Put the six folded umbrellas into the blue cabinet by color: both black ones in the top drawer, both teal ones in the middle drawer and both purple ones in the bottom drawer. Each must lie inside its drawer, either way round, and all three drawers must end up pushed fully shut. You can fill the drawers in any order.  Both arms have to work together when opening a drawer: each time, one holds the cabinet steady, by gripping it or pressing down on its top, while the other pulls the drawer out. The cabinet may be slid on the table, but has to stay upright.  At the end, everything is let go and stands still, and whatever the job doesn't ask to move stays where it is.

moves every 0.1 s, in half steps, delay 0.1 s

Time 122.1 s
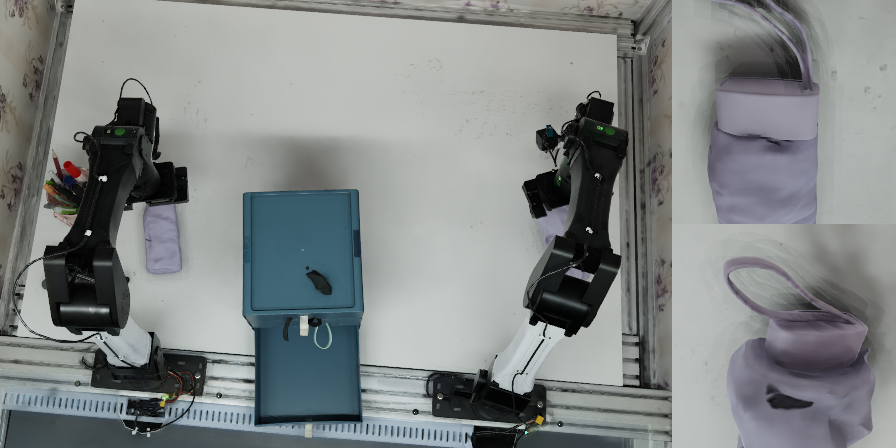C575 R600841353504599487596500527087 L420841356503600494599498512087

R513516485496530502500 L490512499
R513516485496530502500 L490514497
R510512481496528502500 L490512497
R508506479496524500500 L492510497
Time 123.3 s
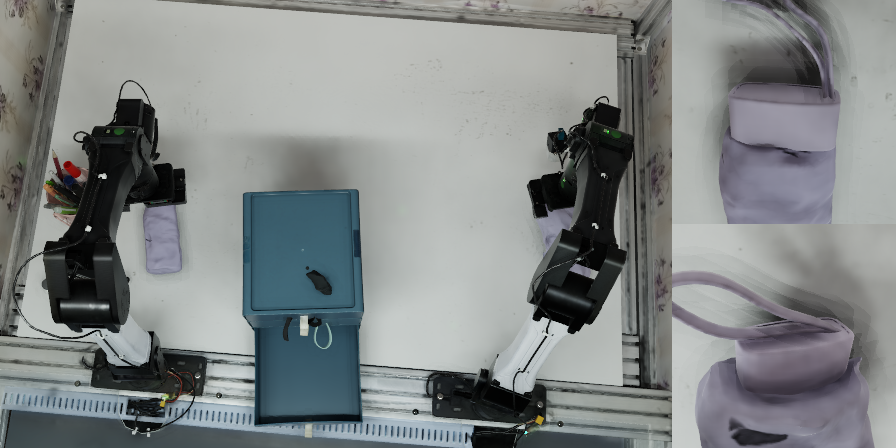C575 R602845352501599485599501514087 L418843356501600492599500512087

R498492496
R498492498
R500492500
R500492502
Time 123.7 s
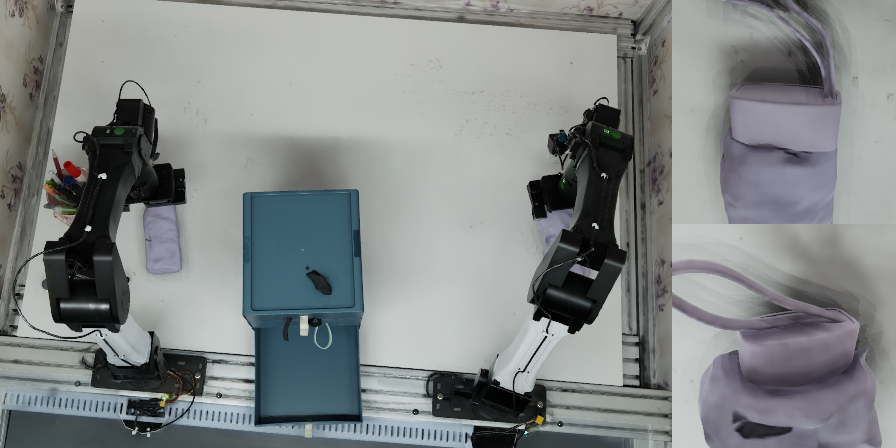C575 R602845351501599484599501512087 L418843356500600492599500512087

R500494502
R500496502
hold
hold
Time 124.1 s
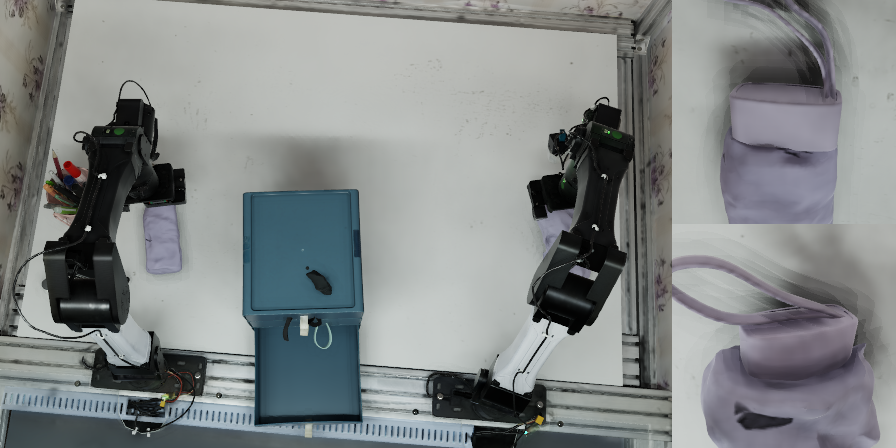C575 R602844351501599485599501512087 L418843356500600492599500512087

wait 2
R500520502 L502518500
R500538500502496500500 L502536500
R502554500 L502554498
R504560504 L502564498
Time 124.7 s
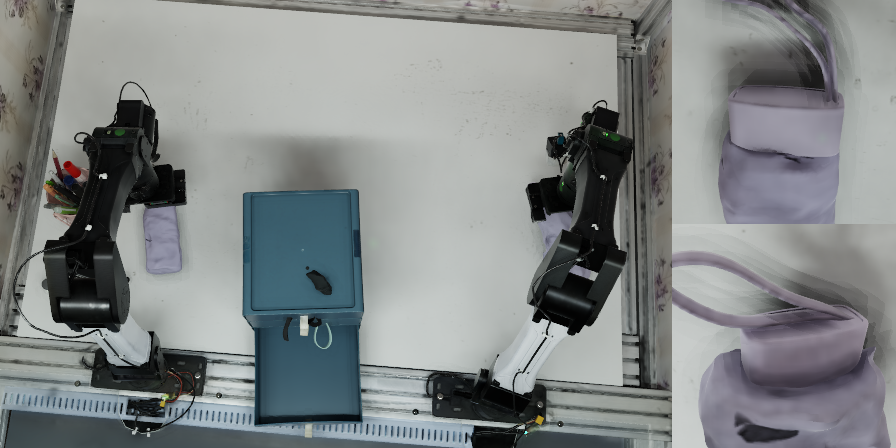C575 R601847350500599483599502513087 L418846355500600492599500512087

R507560509506498497500 L502564502
R509562509506498497500 L503562506
R509558507 L503552508506500499500
R509552507 L501542508506500499500
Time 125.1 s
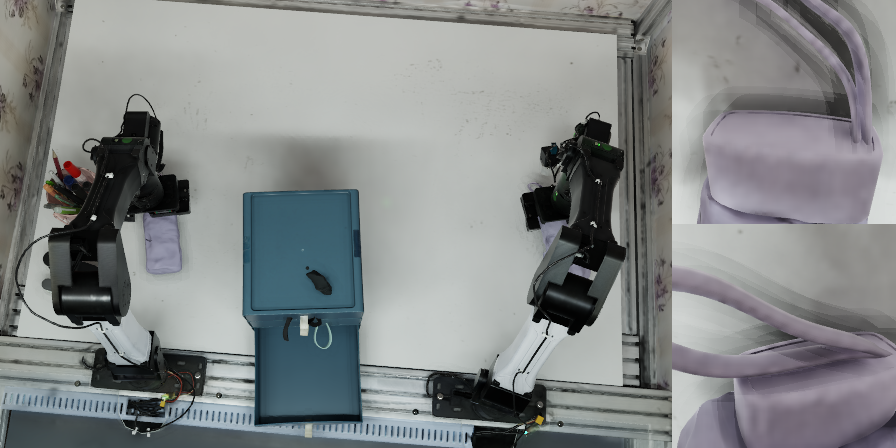C575 R601854349501599484599502514087 L418855354500599490599501512087

R509540509 L501526508506500499500
R509530509 L501516506
R507526505498500500460 L502510504504500500460
R504526502496500500460 L502510500502500500460
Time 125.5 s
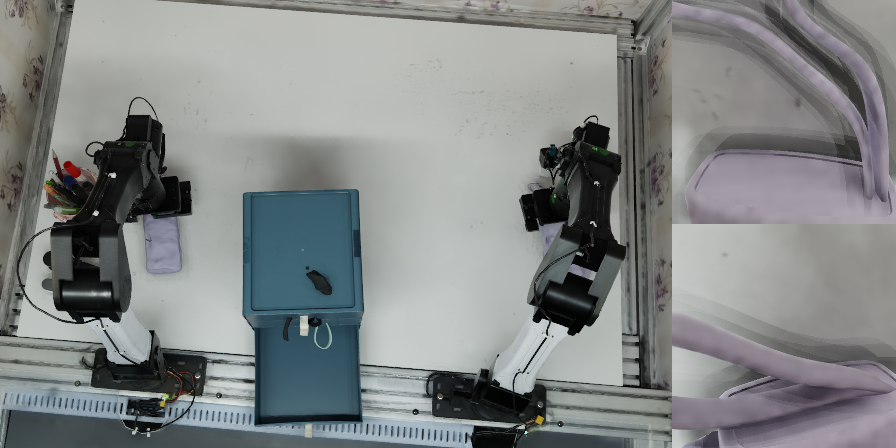C575 R601857350502599487599500514077 L418858355501600492599500512078

R504526500496500500460 L502508496502500500460
R504526500496500500460 L502508496500500500460
R504524500496500500460 L502506496500500500460
R504524500496500500460 L502504496500500498460
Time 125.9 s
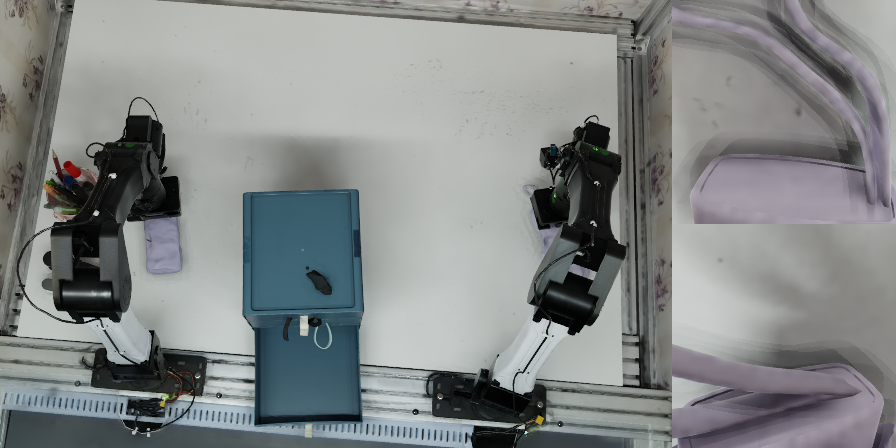C575 R601857350502599487599500514048 L418859355500600493599501512048

R502522500496500500460 L502504496500500498460
R504520500 L502504496
R502518500 L502504496
R502518500 L502504496
R502518500 L502504496
R502494502 L502478498
R503468506 L502452498
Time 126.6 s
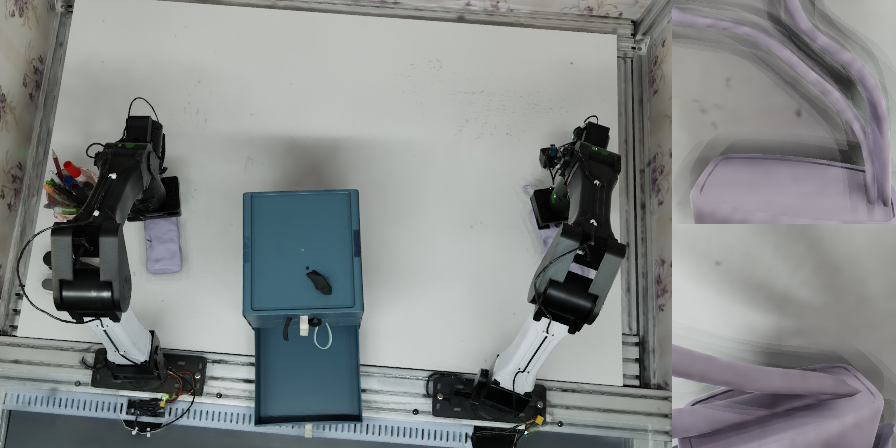C575 R601858350502599486599500514048 L418859355500600493599501512048

R500438504500500500490 L502424498
R498410500504500498490 L502396498
R493386487506500497490 L502372500
R490366479508500495490 L501362492
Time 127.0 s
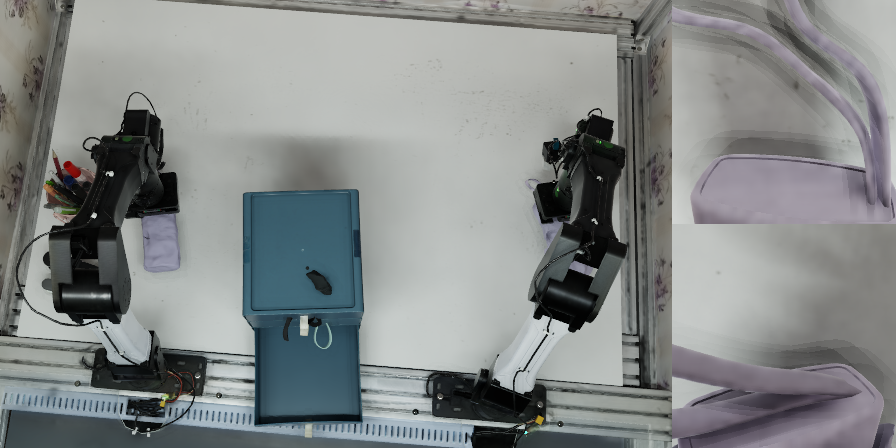C575 R602853351501599486599501514048 L418852356500600491599501512048

R473364469510484495490 L531376471502518500490
R458376458510468497490 L561394451502534500490
R444394443506454499490 L576406438502548500490
R435408438502446502490 L574406440504554500490
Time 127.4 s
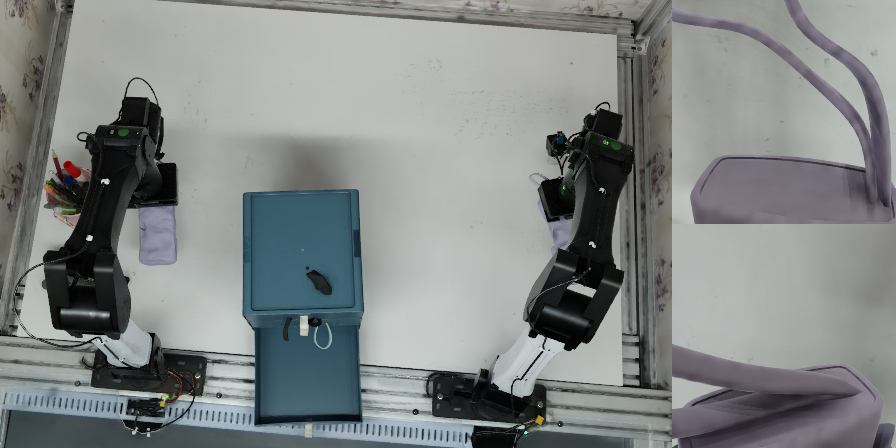C575 R600838349504600492598498521048 L422837354499600494600501503048

R435414436502442502490 L557404446508552497490
R438416440504442502490 L547404451510552497490
R437416438506442501490 L541408450512554497490
R437418438506442501490 L537410450514556497490
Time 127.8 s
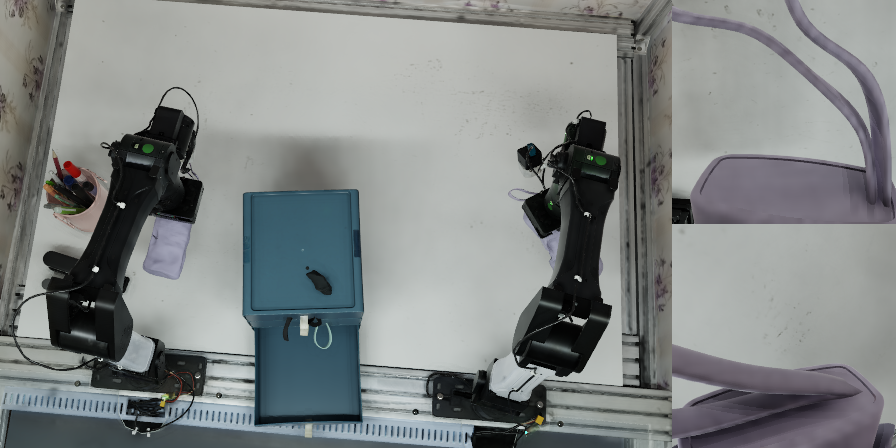C575 R591827342505600496589498546048 L433827347499600497597500476048

R437422438508442501490 L531412451517556494490
R437426438510442501490 L527412451521554494490
R437430436512442501490 L523414451525554491490
R437432436514444501490 L525416451525554491490
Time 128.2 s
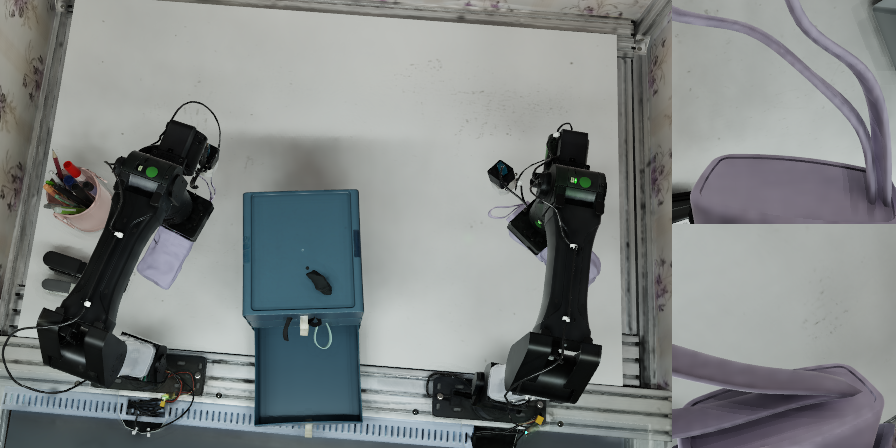C575 R581815335505600504570494571048 L438816340502600505585501448048

R455452450510460501490 L520428462523544492490
R474470466506476501490 L515442472519534492490
R490486479502488500490 L512456481515526492490
R495490486502494500490 L513460485513522493490
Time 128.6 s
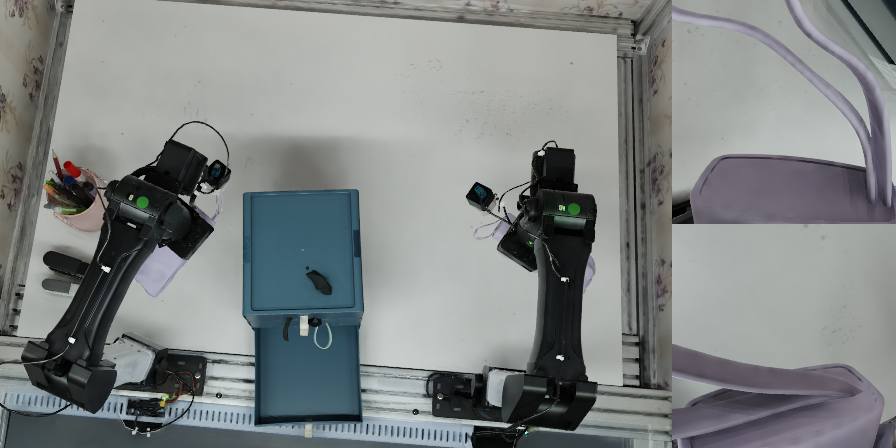C575 R576810330503600508558492581048 L439810335504599511575504435048

R495488488 L514460484513520493490
R495488488 L514458484515520492490
R495488490 L514456484515518490490
R495490492 L513460489513514491490
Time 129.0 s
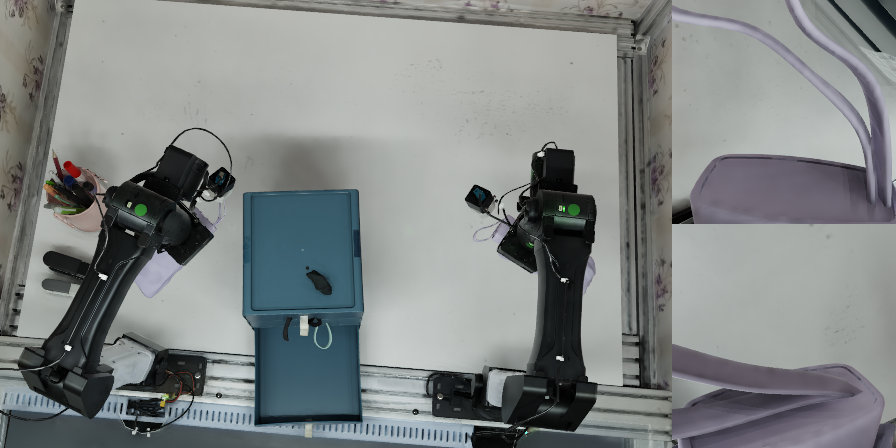C575 R576810329503600508557492582048 L440808333505599512570505428048

R496494496 L511464493511508491490
L512470495511506491490
L510470495509506491490
L512470495509506491490
